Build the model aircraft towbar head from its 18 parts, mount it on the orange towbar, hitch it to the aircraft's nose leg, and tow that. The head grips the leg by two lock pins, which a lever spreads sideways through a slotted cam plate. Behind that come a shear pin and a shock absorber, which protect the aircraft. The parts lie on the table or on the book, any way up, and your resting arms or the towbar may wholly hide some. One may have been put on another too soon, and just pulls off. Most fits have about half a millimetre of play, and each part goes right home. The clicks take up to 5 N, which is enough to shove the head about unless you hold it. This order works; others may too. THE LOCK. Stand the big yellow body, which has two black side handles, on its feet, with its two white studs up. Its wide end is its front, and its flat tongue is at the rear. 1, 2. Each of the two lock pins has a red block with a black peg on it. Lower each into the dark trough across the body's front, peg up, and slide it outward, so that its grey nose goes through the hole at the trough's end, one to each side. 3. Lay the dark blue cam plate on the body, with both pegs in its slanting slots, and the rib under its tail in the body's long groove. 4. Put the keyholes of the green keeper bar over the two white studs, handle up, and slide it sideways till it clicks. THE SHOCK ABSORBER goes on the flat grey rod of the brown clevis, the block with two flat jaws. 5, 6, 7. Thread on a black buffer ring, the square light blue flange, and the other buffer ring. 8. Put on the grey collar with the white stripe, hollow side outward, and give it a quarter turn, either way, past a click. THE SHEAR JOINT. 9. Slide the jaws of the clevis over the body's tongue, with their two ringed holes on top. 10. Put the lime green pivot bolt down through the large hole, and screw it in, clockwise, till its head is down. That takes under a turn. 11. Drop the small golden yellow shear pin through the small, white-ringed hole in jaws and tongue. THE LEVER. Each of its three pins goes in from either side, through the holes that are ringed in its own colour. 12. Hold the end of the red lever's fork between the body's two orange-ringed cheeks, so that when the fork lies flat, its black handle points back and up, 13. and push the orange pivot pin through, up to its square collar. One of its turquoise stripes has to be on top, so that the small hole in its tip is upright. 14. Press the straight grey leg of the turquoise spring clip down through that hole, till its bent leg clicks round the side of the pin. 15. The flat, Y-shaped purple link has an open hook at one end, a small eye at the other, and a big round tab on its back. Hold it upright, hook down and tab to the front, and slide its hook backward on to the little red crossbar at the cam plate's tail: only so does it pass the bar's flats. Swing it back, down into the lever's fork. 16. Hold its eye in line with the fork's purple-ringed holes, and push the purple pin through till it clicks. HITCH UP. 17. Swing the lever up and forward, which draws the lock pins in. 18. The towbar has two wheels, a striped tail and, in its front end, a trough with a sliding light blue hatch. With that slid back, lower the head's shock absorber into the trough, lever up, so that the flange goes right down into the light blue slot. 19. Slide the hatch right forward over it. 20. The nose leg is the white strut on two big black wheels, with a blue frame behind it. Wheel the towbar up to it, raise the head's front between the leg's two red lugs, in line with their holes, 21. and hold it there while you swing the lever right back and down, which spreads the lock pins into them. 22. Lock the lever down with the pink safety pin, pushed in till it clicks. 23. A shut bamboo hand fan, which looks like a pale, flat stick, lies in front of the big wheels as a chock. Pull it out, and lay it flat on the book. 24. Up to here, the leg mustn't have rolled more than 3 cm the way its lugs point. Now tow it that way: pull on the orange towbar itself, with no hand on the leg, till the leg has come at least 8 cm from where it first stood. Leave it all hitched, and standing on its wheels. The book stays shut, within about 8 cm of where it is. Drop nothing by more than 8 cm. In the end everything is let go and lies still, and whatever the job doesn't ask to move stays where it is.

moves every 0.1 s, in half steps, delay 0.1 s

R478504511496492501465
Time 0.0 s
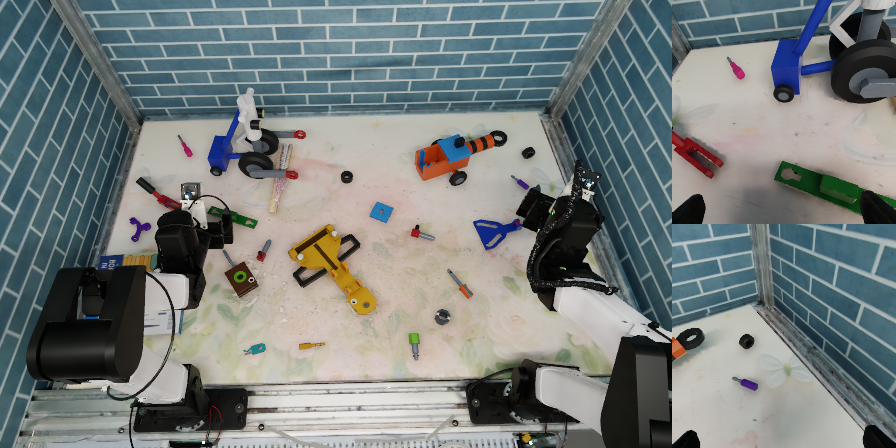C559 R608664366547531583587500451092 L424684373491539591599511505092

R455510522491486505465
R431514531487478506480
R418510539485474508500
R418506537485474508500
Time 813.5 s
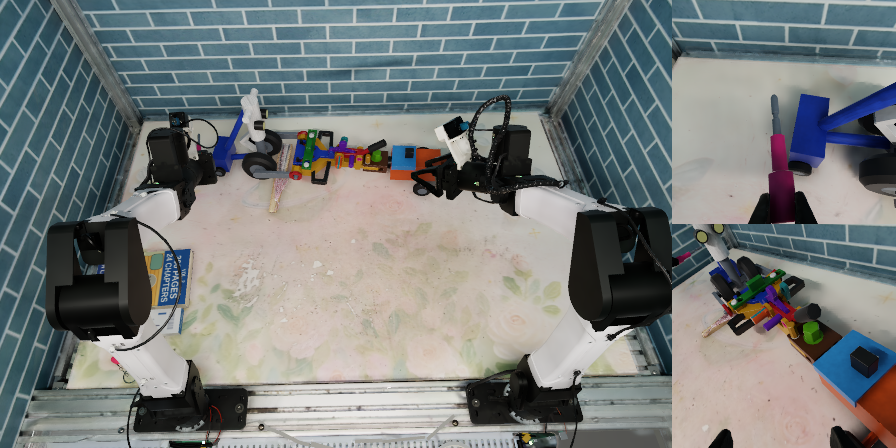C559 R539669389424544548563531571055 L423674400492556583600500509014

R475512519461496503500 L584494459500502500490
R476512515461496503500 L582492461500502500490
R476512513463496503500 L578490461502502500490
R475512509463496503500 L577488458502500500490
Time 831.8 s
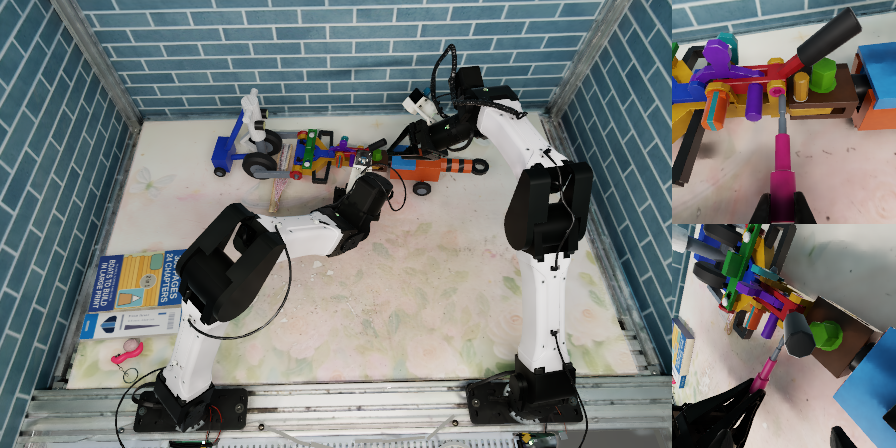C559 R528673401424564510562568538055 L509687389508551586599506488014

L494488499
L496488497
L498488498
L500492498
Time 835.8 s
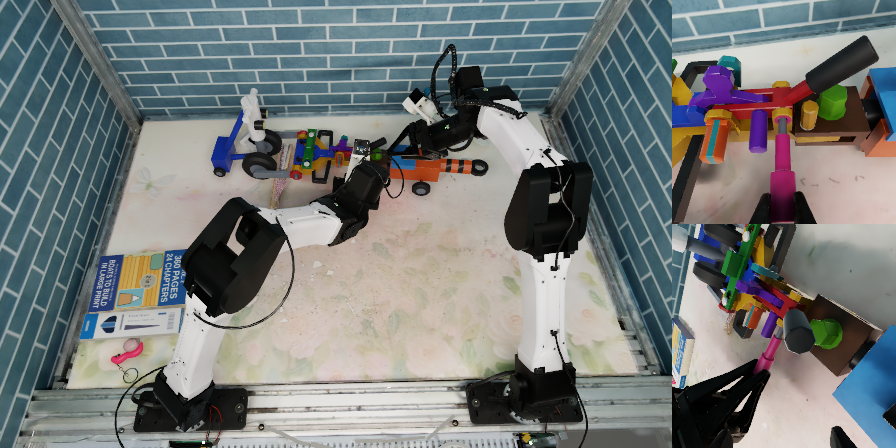C559 R528673401424564510562568538055 L509686397507549587599504490014

L485466536513488496490
L488466531511490495490
L490466529511490495490
L490466529511490495490
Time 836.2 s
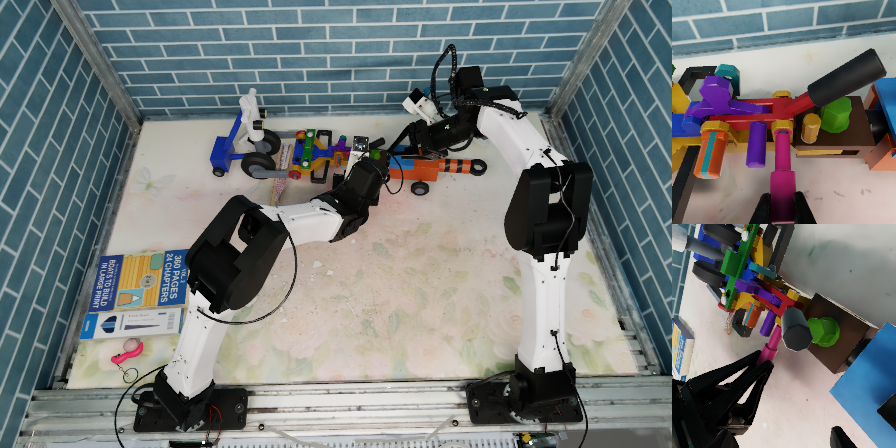C559 R528673401424564510562568538055 L509686399506548587600504491014

L490468529510490497490
L488468527510490497490
L488468525511490495490
L492476517508494497490
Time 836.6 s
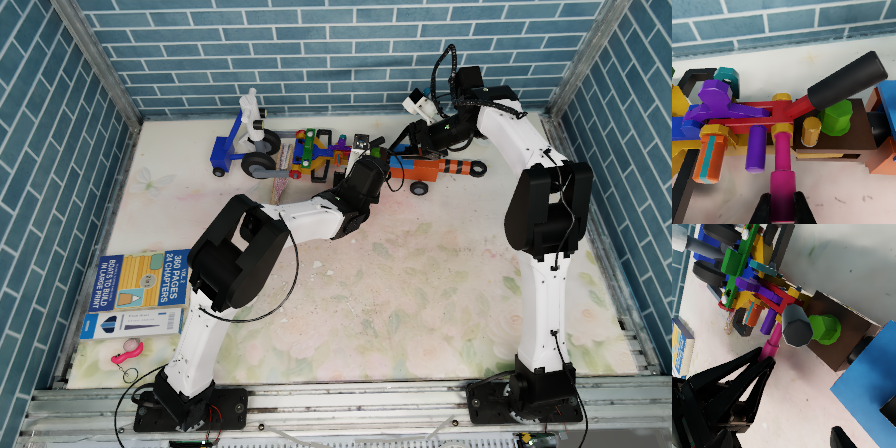C559 R528673401424564510562568538055 L509686400506548587600504491014

L494482511506494501490
L497488506504496501490
L497490504502496502490
L500494500502498502490
L503498496499498504490
L505500493499500504490
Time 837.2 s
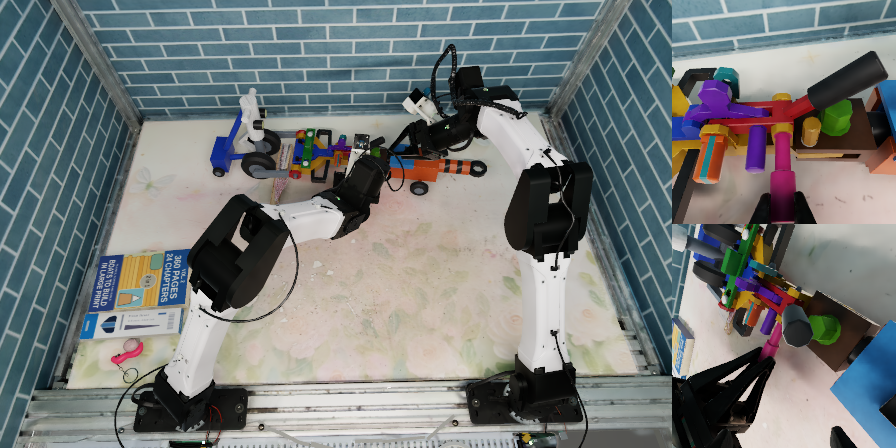C559 R528673401424564510562568538055 L509686400505549587600505491014

L508504489497500506490
L507502491
L507502491
L507504491
L507504491
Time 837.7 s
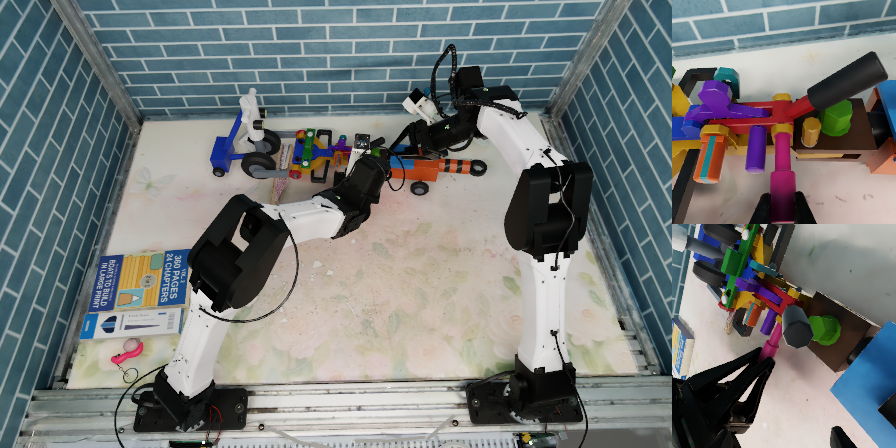C559 R528673401424564510562568538055 L509686400505549587599505491014

L507504491
L505504491
L503504492
L501504494
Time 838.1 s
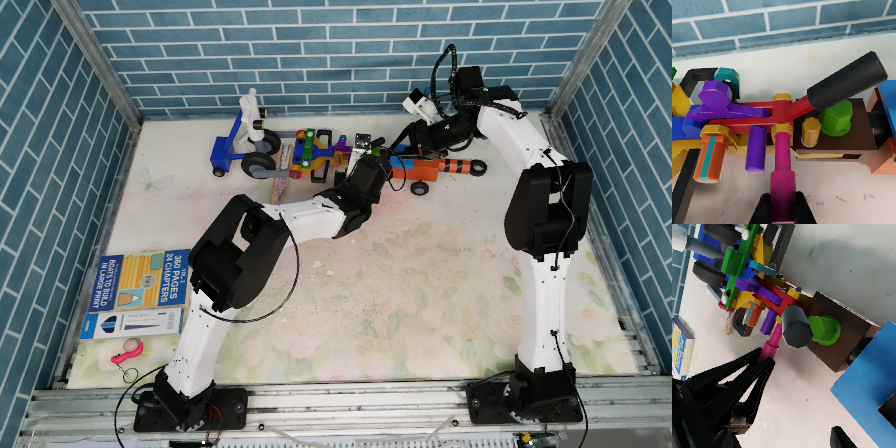C559 R528673401424564510562568538055 L509686400504549587599506492014

L501504496
L501504496
L501504496
L500504498
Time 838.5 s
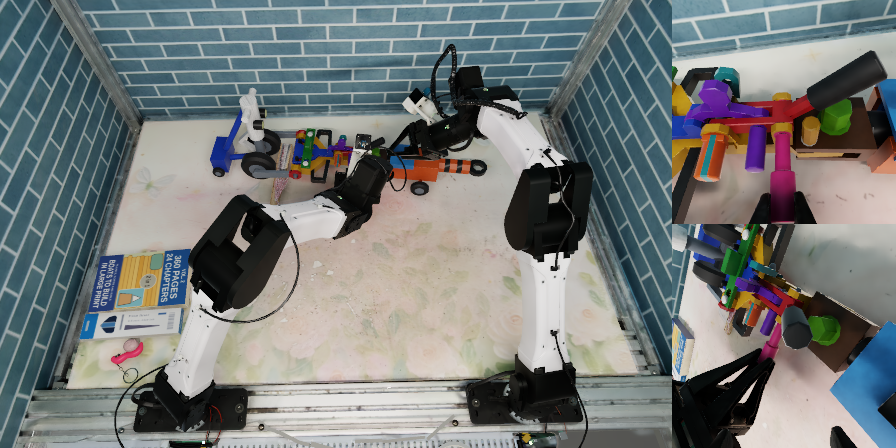C559 R528673401424564510562568538055 L509686399504549587599507492014

L500504498
L500504498
hold
hold
L500504498
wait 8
L500502500
L500502502
L500502502
L499502504
L499504504
L499502506
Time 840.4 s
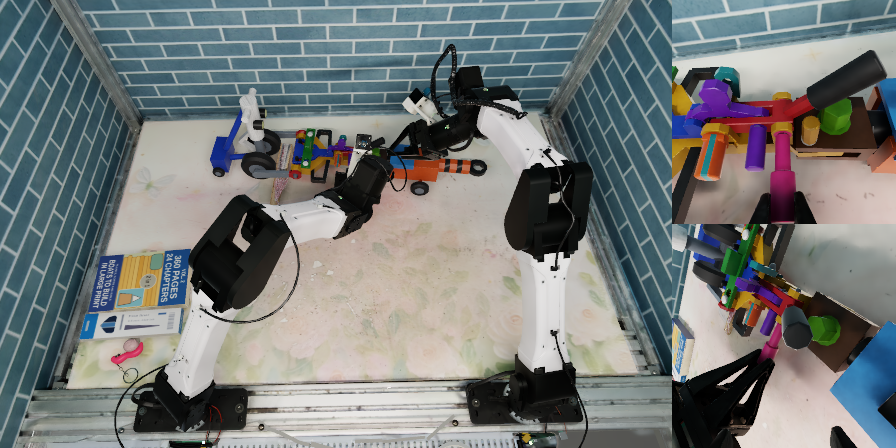C559 R528673401424564510562568538055 L509686399503550587599507492014

L499502506
L499502506
L501504504
L501502504
L501502504
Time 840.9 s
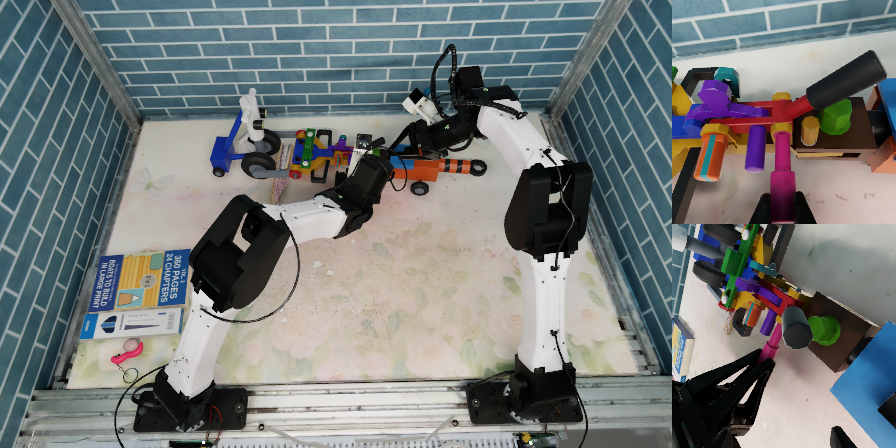C559 R528673401424564510562568538055 L509686399503550587599507492014

hold
hold
hold
L504502501
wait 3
L502502500500502498517
L502502500500502498517
L500502500500502498514
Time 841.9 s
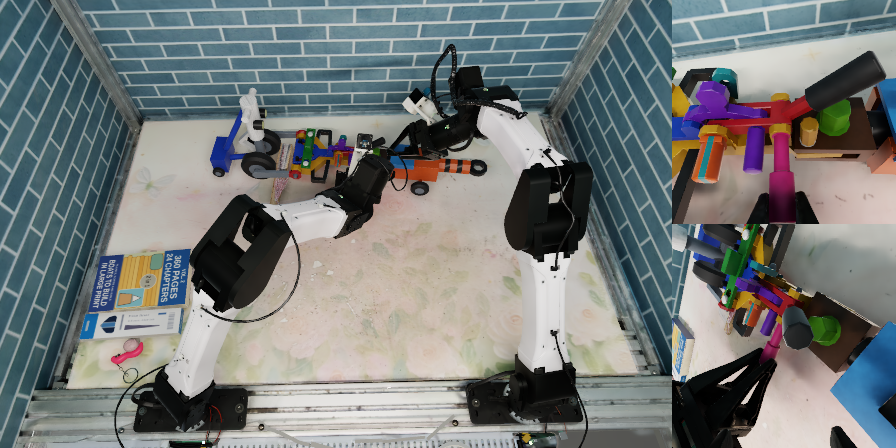C559 R528673401424564510562568538055 L510686400505550587599507491029

hold
L494500499
L492502499
L492502503
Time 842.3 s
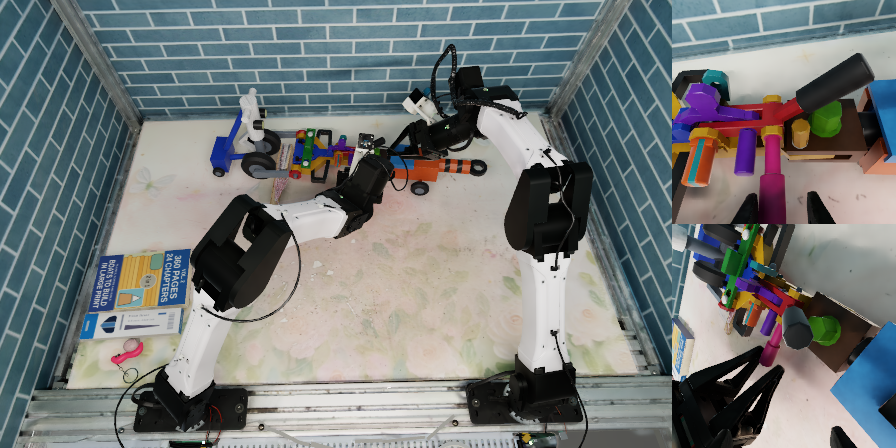C559 R528673401424564510562568538055 L510686400506549587599506490029

L493502505
L492502511
L494504513
L496502516
L498502516
L500498514
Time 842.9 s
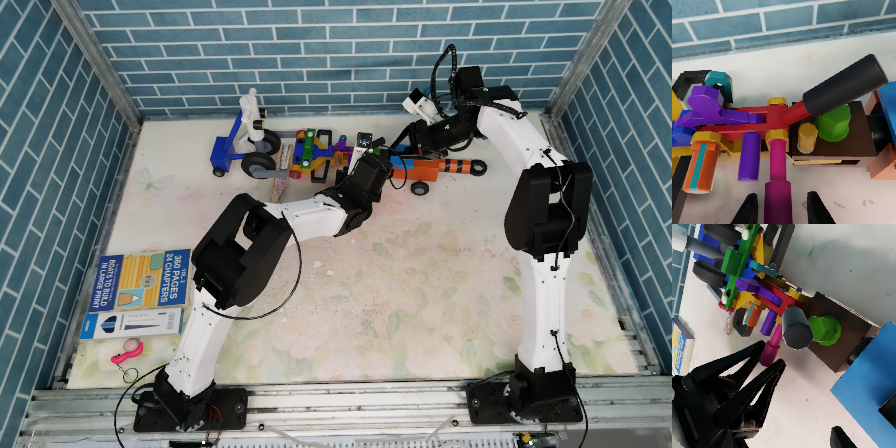C559 R528673401424564510562568538055 L510687401505549587599506491029

L500498512
L499500508
L497504506
L497504504
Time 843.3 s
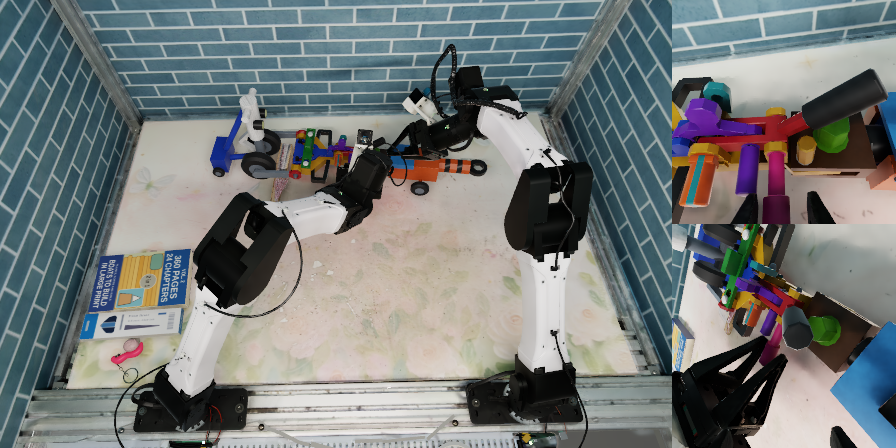C559 R528673401424564510562568538055 L510686403506549587599506491029

L497504504
L495502503
L496502501
L496502501
hold
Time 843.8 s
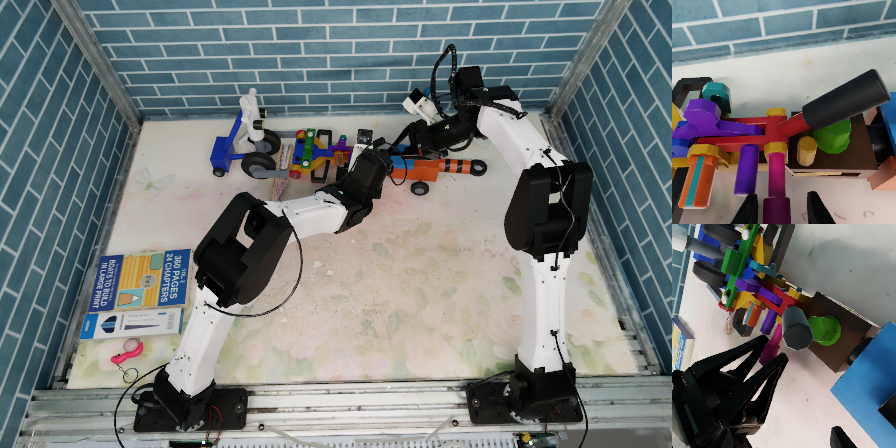C559 R528673401424564510562568538055 L510686403505549587599506490029

hold
hold
hold
hold
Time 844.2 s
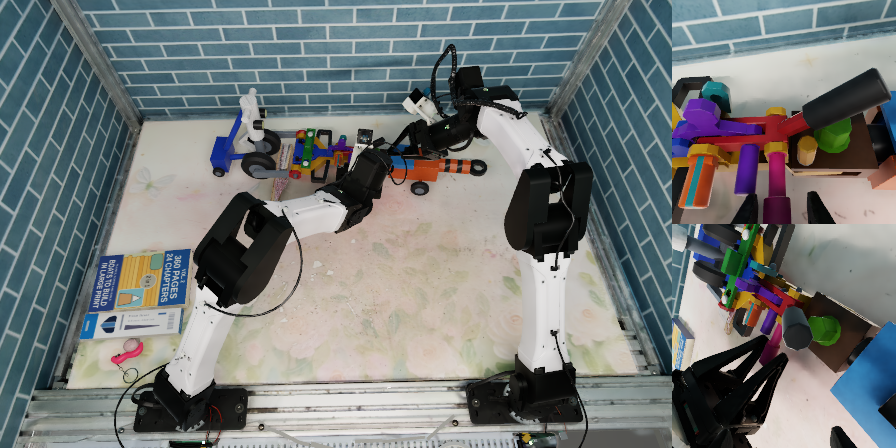C559 R528673401424564510562568538055 L510686403505550587599506490029

hold
L497502504
L497502506
L497502506
L497500508
L495500507
L495500507
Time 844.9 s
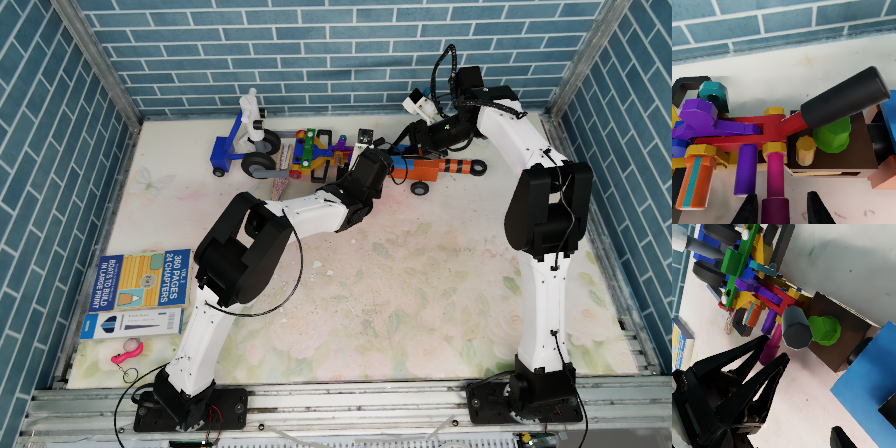C559 R528673401424564510562568538055 L510686403506550586599506490029

L495500505
L495500505
L495500505
L495500505
L495500505
L495500505
L495500503
L494498499
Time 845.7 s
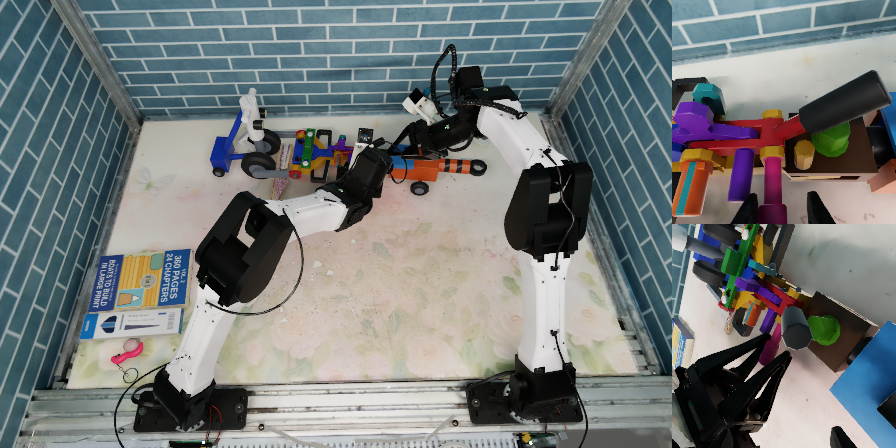C559 R528673401424564510562568538055 L510687404506550586599506490029

L494498497
L496498497
L499498496
L501498494
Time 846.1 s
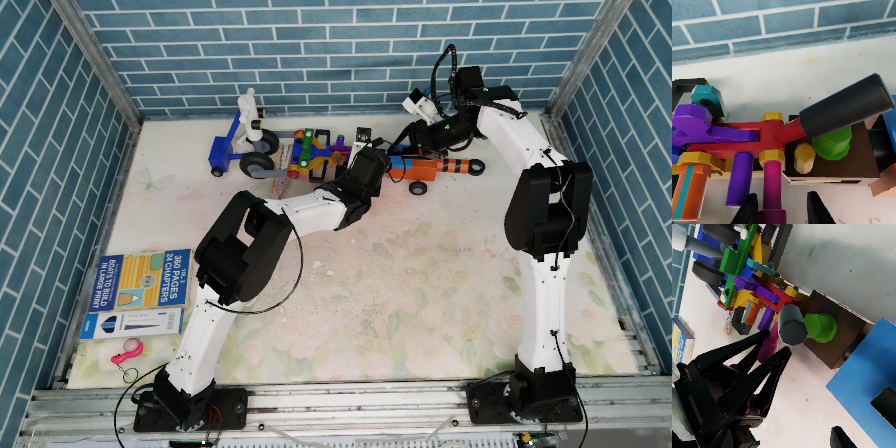C559 R528673401424564510562568538055 L510687405506550587599506490029

L501498494
L501498496
L501498496
L501498496
L501498496
L501498496
L501498496
hold
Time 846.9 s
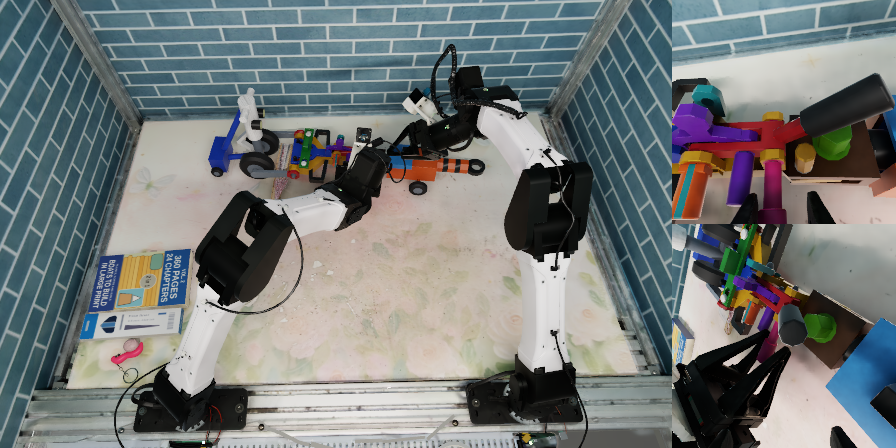C559 R528673401424564510562568538055 L510687404505550587599506491029

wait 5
R504492501507498495500
R508486503513494492500
R513486506525490483500
R517484506535488479500
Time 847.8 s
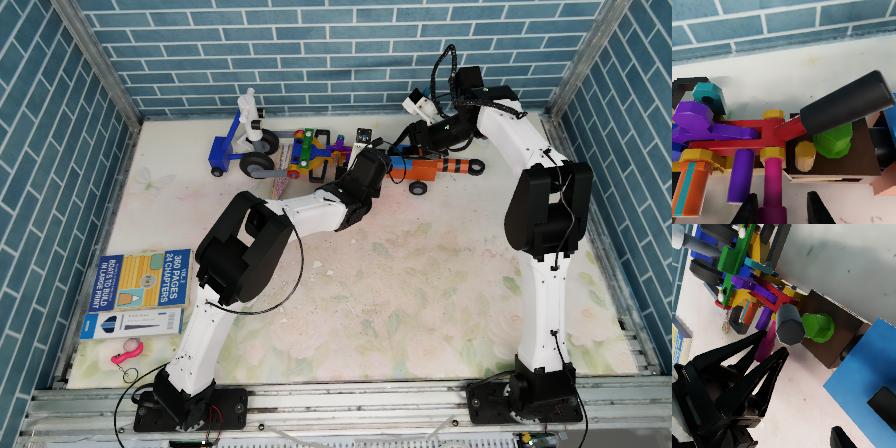C559 R529674401425566510563565541055 L509687404505550587599507491029

R519484509540486475500
R519480509544484476500 L500496500
R518474515546484476500 L505488497
R516476514546484476500 L507478495
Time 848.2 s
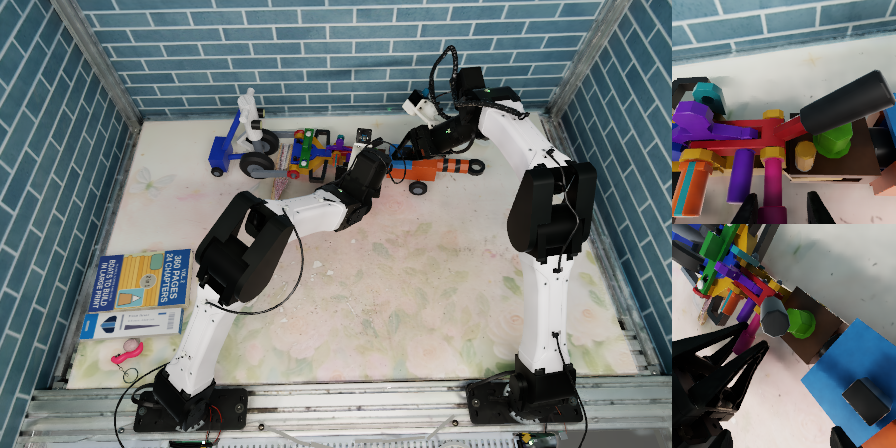C559 R532675401433572516567550555055 L509687404505550586599507491029

R518478515546482474500 L508468489
R518480515548482472500 L506460487
R520480517551480469500 L504450484
R524478517551480467500 L505448480
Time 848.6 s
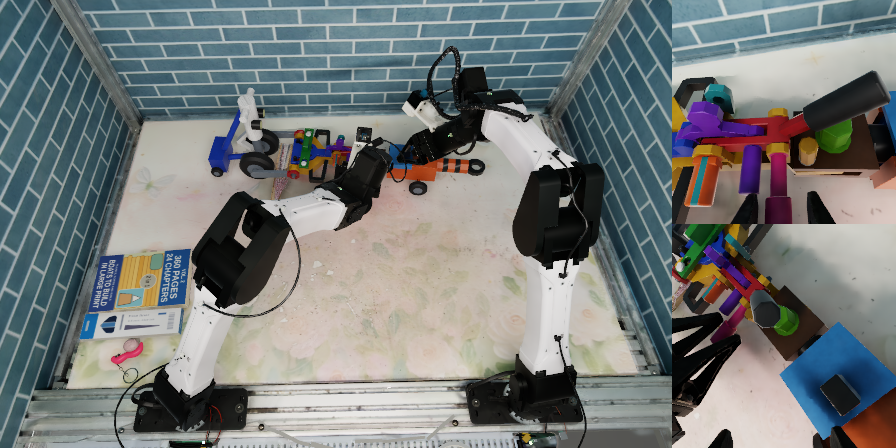C559 R535676401440576522567534566055 L508683403503550586599509492029

R525474522553478465500 L502440486
R527472522554478463500 L503434492499502496500
R527472520552480463500 L478444501488504500500
R527472520550480463500 L454452510479506503500
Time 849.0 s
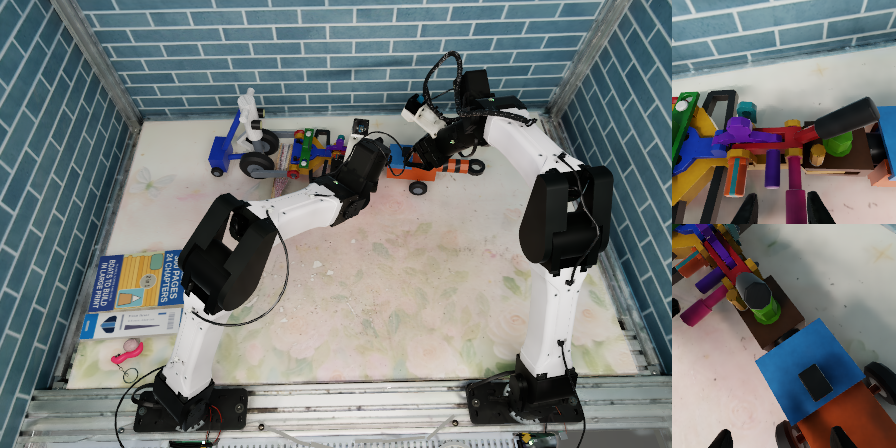C559 R539677402450580532563509577055 L506676400501552586599510492029

R520470519540484471500 L460462511480506501500
R520468519538486471500 L444478510476506501500
R522468517539486469500 L443492502469510502500
R518470513534486472500 L454500494469512502500
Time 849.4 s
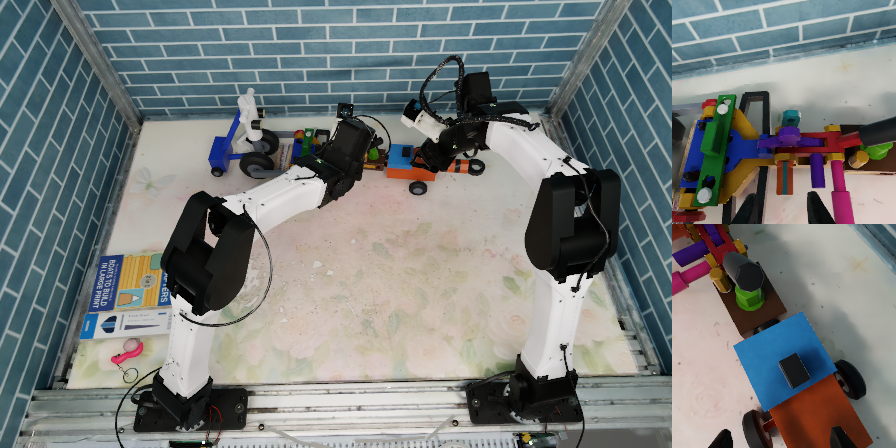C559 R543677403458582539557490582055 L495673402497561579599513493029

R520466515536486471500 L449496491468512500500
R524464517537486469500 L445492486468512496500
R522466513534488472500 L456490486471512494500
R522464513534488471500 L450488479469510492500
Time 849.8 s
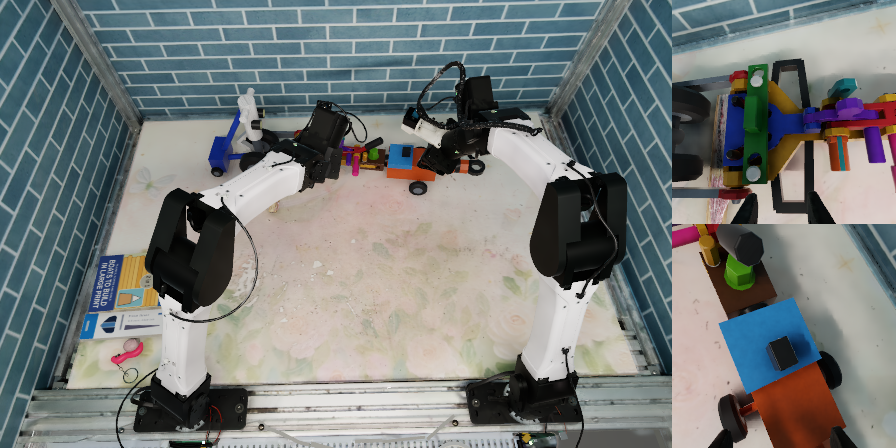C559 R546677403466582546548473583055 L482674400495573568598515490029

R524462514537486469500 L451488473467510489500
R520462513532488470500 L459488472471510490500
R522462513533488468500 L456490466469508488500
R524462514535488467500 L453494461468508485500
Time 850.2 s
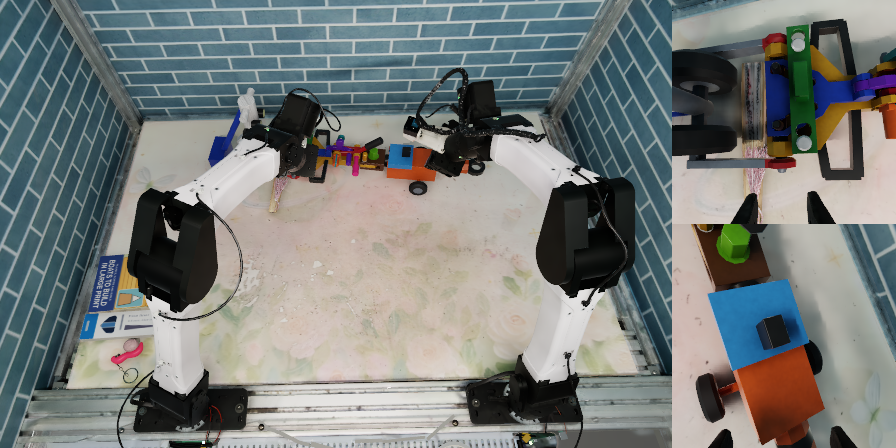C559 R550676403475581553537457582055 L470675396496584554599512488030

R523466509530490470500 L465496465472508486500
R527466510533490466500 L465510463472506484500
R529464512533488464500 L469524461472506482500
R525466512531490468500 L481524465476506483500
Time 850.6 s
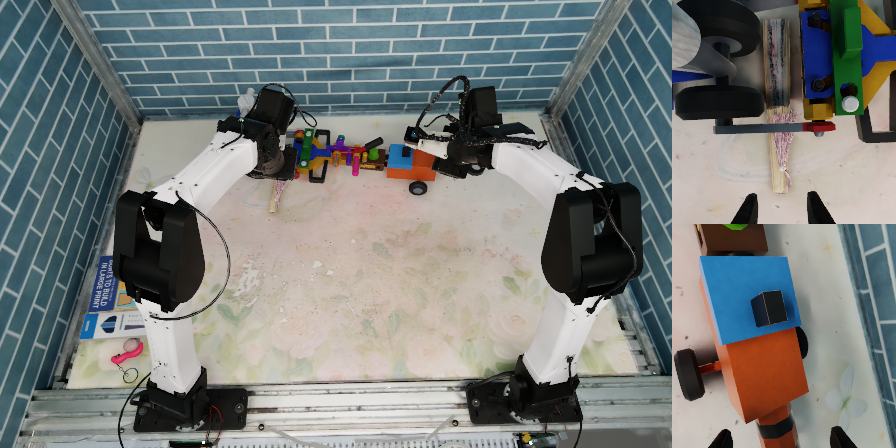C559 R554677402483579558526446580055 L462676391498590544599508488030

R524474514531492468500 L488540470480506485500
R522480513528492470500 L501544478486506486500
R523484509528492470500 L508546483490506486500
R518476513525494477500 L511530493494506487500
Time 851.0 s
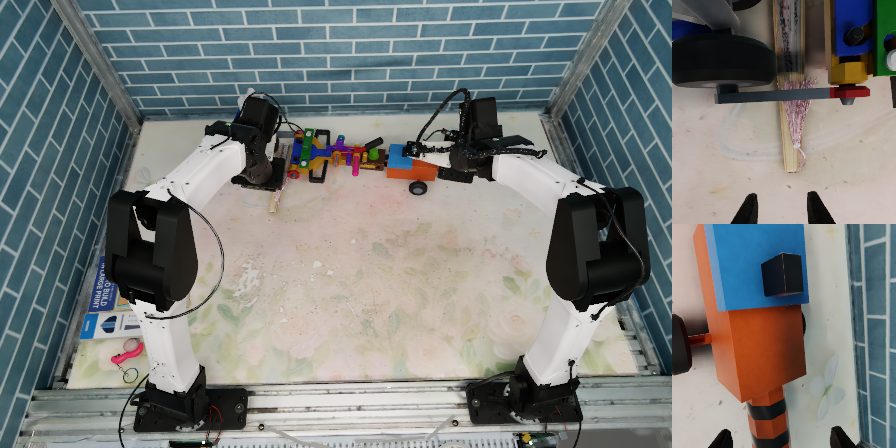C559 R557680402491577563513438577055 L457684386499594534599505487030

R512476514523496483500 L514520504500504486500
R506476517522498489500 L515516508502504486500
R504482513519500493500 L515520506502504488500
R503486510517500494500 L515516506502504488500
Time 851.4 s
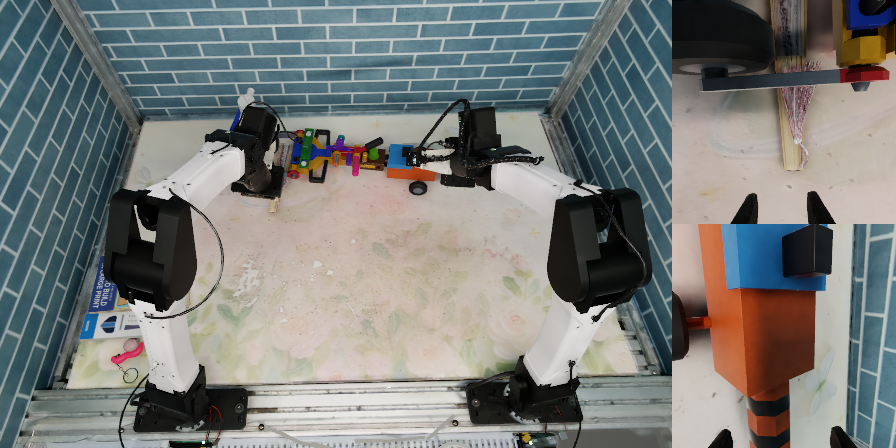C559 R559682402495575566507434575055 L457688385501594533599504487030

R501484510515500496500 L515514508501502490500
R500484512515500496500 L515514508501502490500
R501488510515500496500 L515514508501502490500
R501490508513502496500 L513516506501502490500
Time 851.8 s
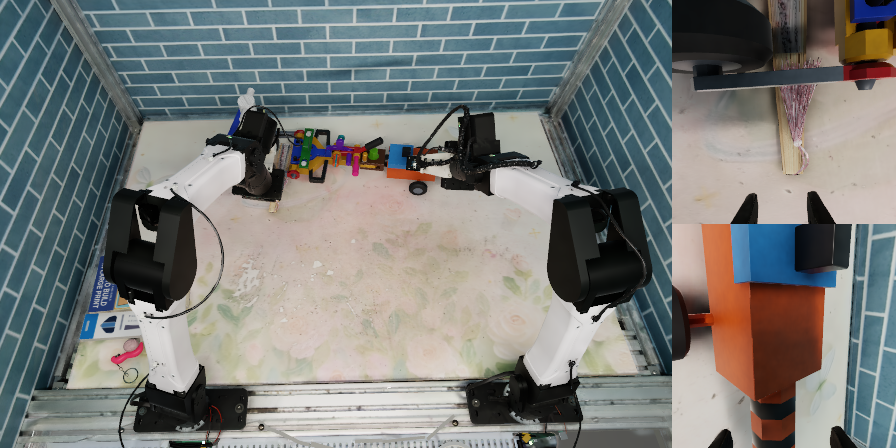C559 R559683402495573568505432574055 L457689385501594534599504487030

R501486508511502495500 L513512506499502490500
R499480510510502497500 L513508506499502490500
R499480510510502497500 L515504508499502490500
R499480510510502499500 L515504508499502490500
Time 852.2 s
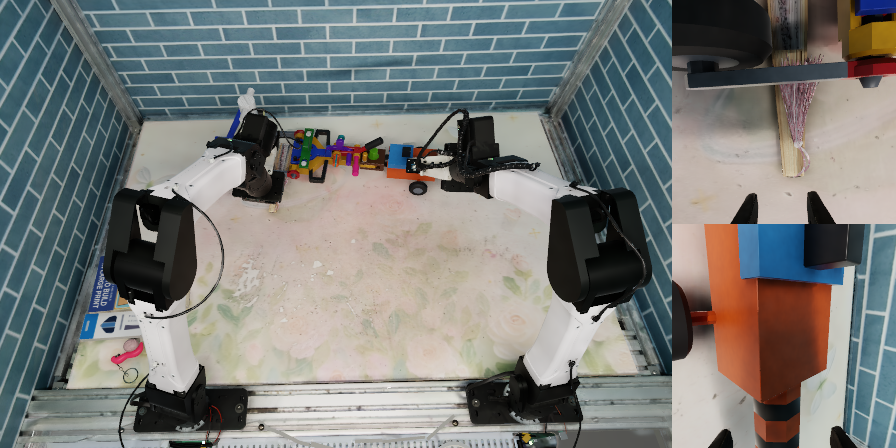C559 R560684402496573568505432573055 L457690385501594534599504487030

R499482510510500499500 L515504508499502490500
R499484508508500499500 L515504508499502490500
R499486504 L513504508499502492500
R500488502 L509504507501502494500
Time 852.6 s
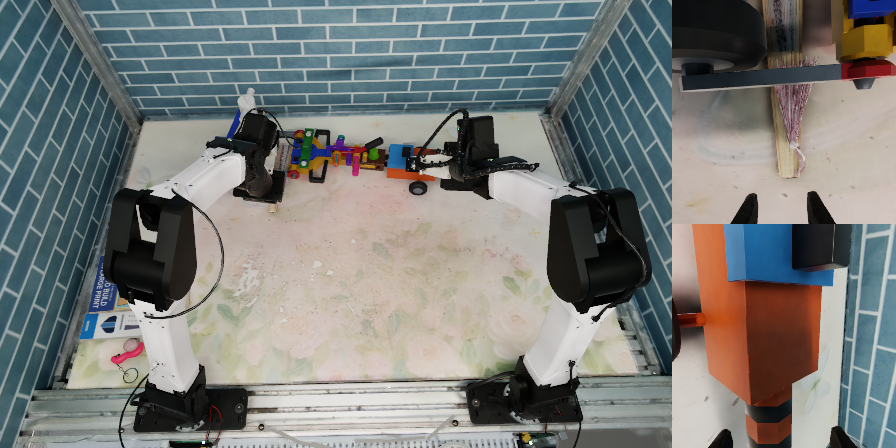C559 R559683403497571571504430571055 L458690385504594534599500486030

R500490500 L505504507
R500492500 L503504506
L501504504
L500504502
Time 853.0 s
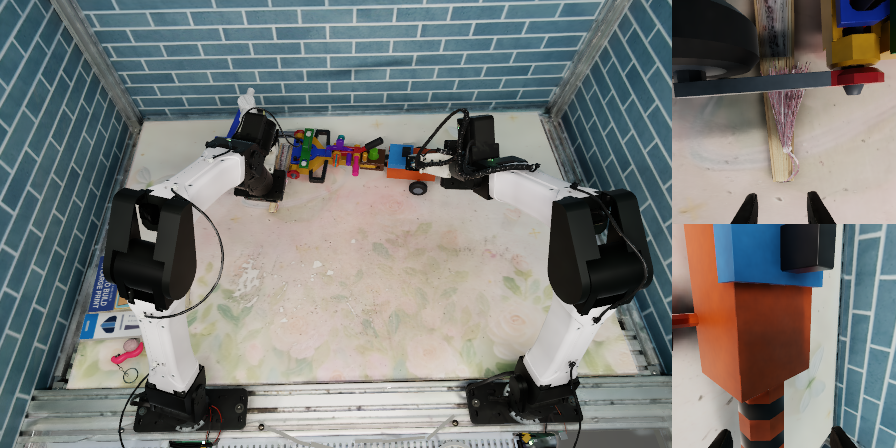C559 R559682403497570571504429570055 L459690386506594534599499486030

hold
hold
hold
L503512505500500500510
L507526511500498500510
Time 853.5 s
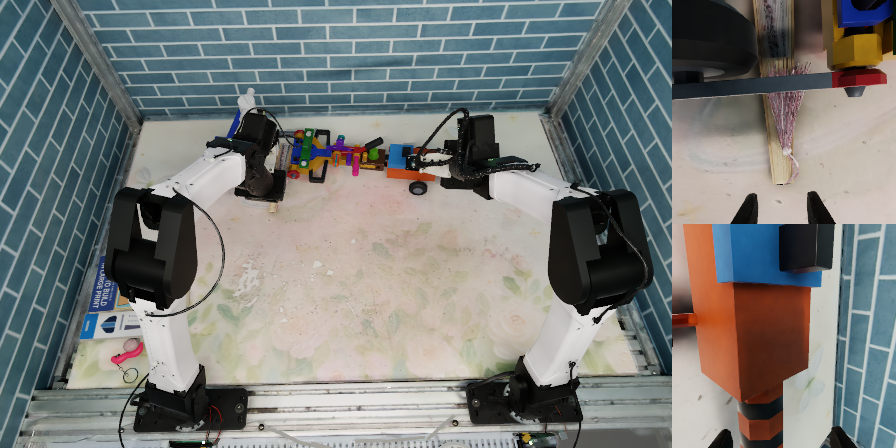C559 R559682403497570571504429570055 L459691386506594534599499486036

L508538517500496502506
L508538517
L506524515
L504516513
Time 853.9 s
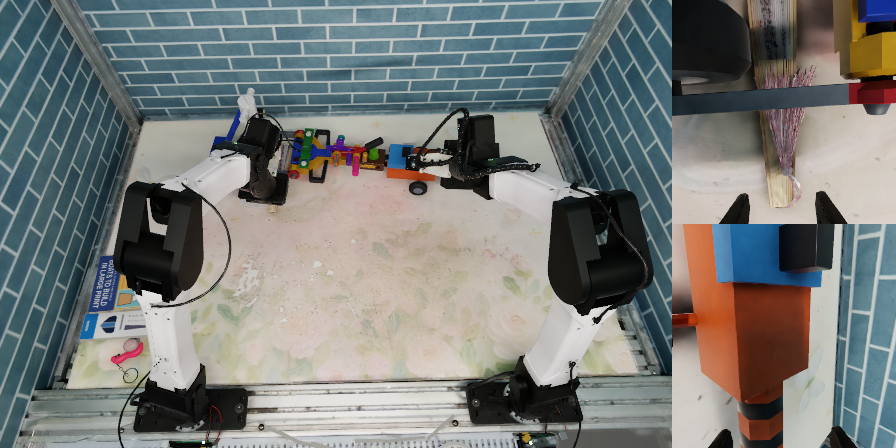C559 R559682403497570571504429570055 L459697388506594533599499486039

L502512512
L501514510502496500500
L499512506
L499514504
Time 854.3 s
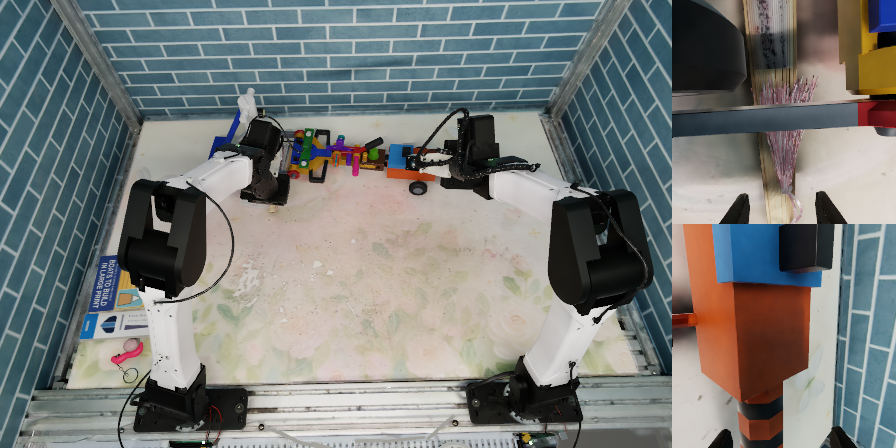C559 R559682403497570571504429570055 L460699389506594533599499486039

L499514504
L499516506
L499518504
L498514502
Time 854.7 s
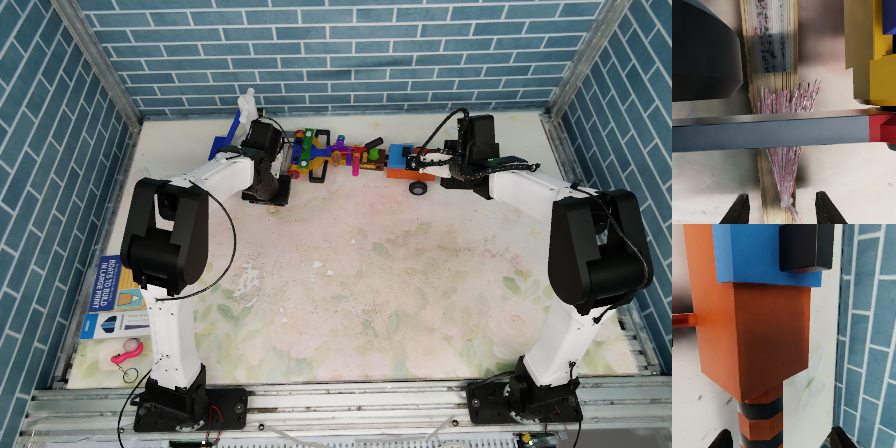C559 R559682403497570571504429570055 L460701390506594534599499486039

L498508500
L496504497
L496504497
L496504497
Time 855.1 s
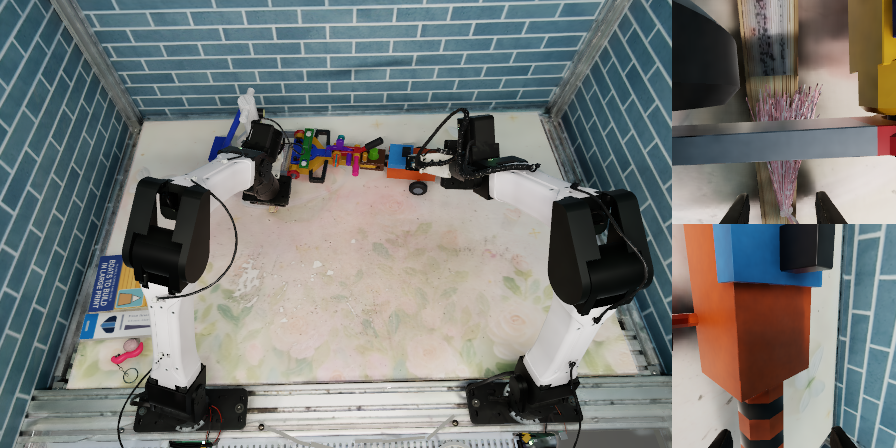C559 R559682403497570571504429570055 L460701390506594534599499487039

L497506495
L497504495
L497506495
L497506495
L497506495
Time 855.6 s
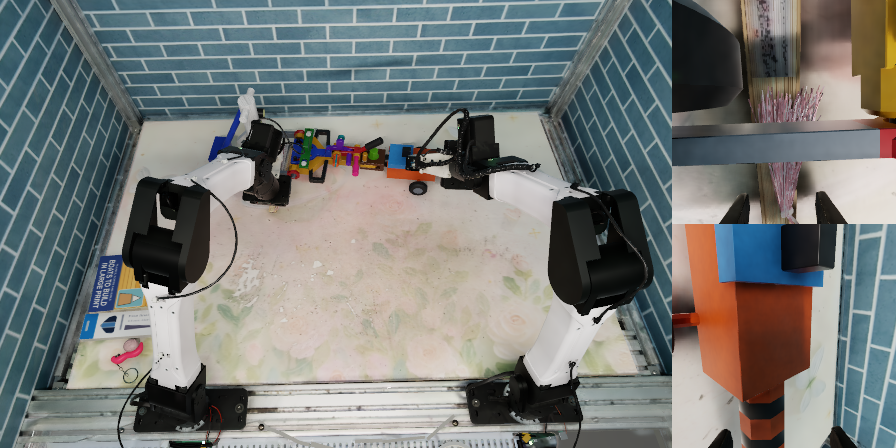C559 R559682403497570571504429570055 L460701391506594534599499488039

L497506494
L499504494
L501504496
hold
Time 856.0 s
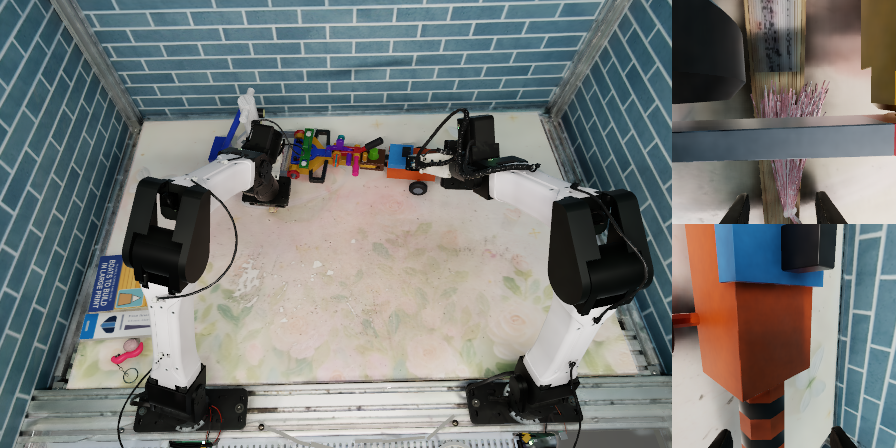C559 R559682403497570571504429570055 L459702390505594534599499488039

L502500500500500500467
L502500500500500500467
L502500500500500500483
L502500500500500500487
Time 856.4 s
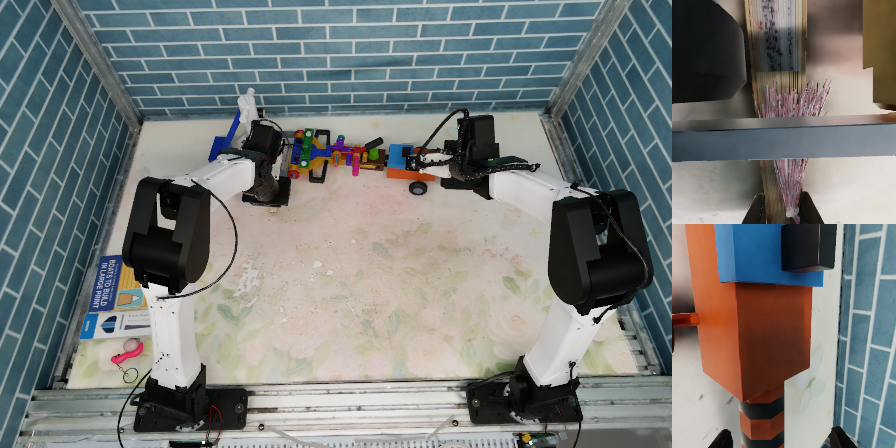C559 R559682403497570571504429570055 L459702390505594534599499488020

L502500500500500500487
L502500500500500500487
L500500500
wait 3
L500500484
L500500470
L498500455
L493498447
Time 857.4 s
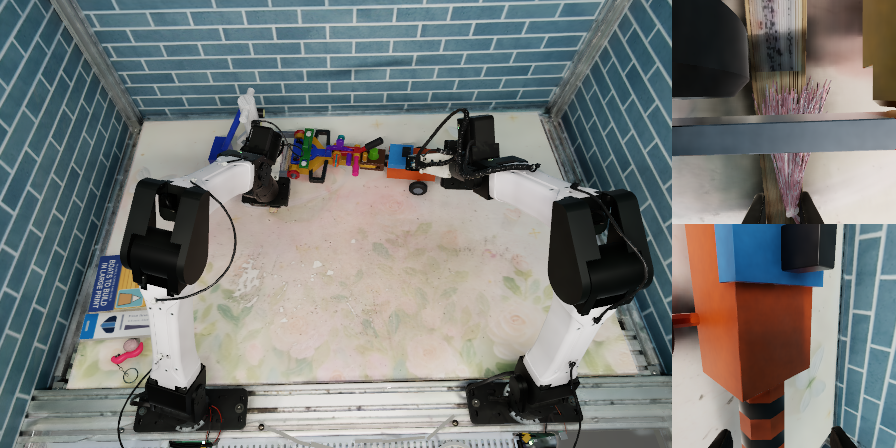C559 R559682403497570571504429570055 L459702388505593536599499489020

L494498441
L496496439
L497496437494502499490
L497496437494502499490
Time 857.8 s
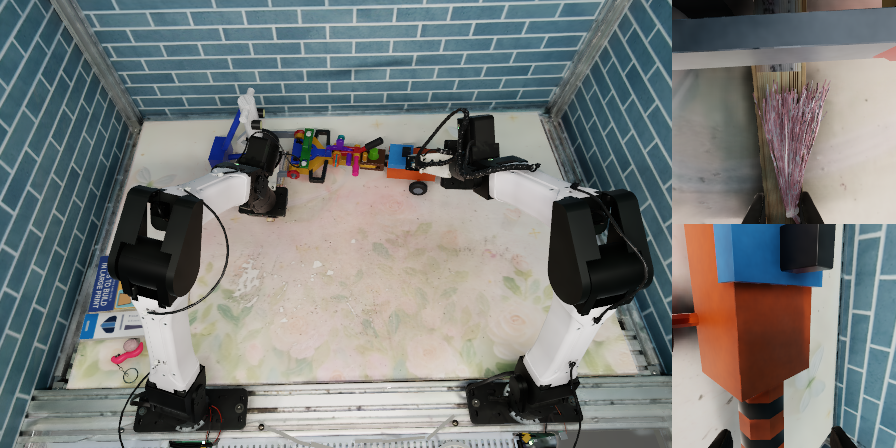C559 R559682403497570571504429570055 L458702381505593536599499489020

L497496437
L497496435
L497496435
L497496435
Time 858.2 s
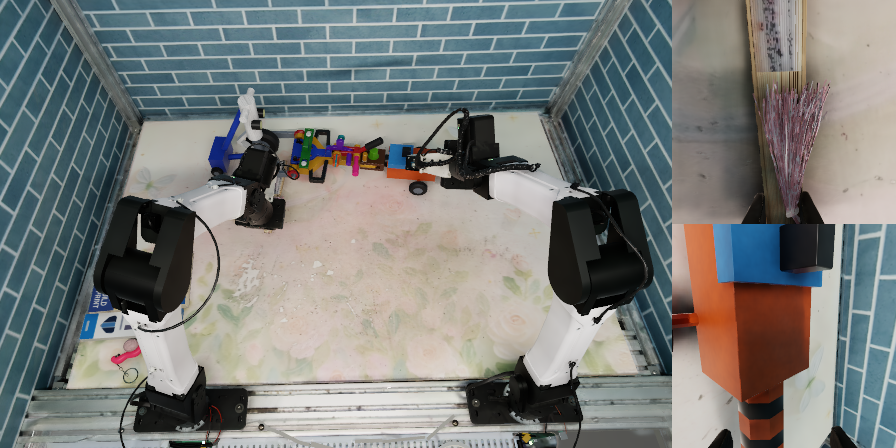C559 R559682403497570571504429570055 L457702373505593536599499489020

L497494435
L497494433
L497496435
L495496437
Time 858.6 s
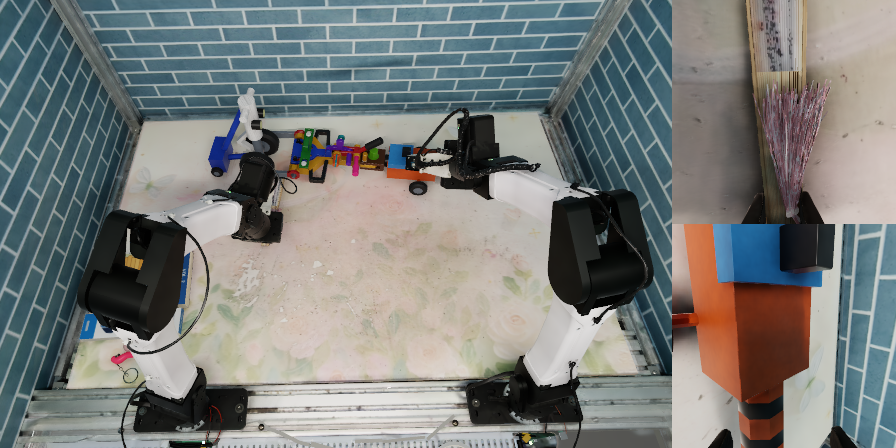C559 R559682403497570571504429570055 L456702365505593535599499489020

L494494439
L494494439
L495492437
L495490437
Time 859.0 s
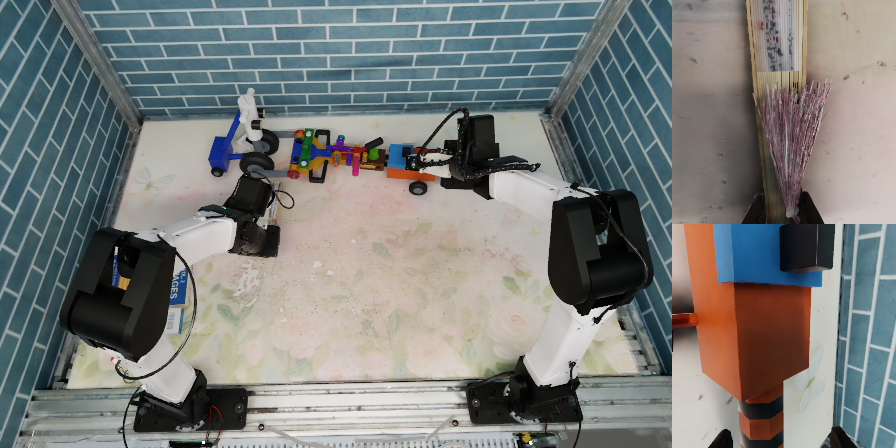C559 R559682403497570571504429570055 L455702356505594535599499489020

L497464451
L501438466
L493406481498492500490
L485380494500484498490
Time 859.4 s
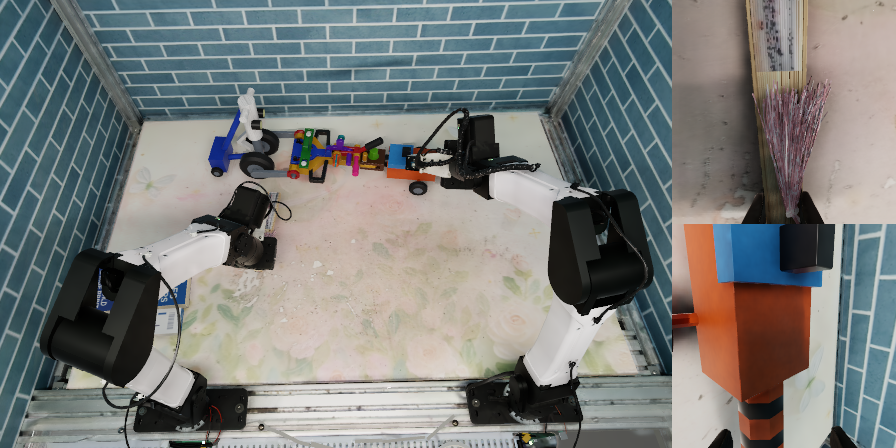C559 R559682403497570571504429570055 L454698350504595531599499489020

L472392498501468496490
L459420488496458497490
L446458478490448499490
L442474480488444498490
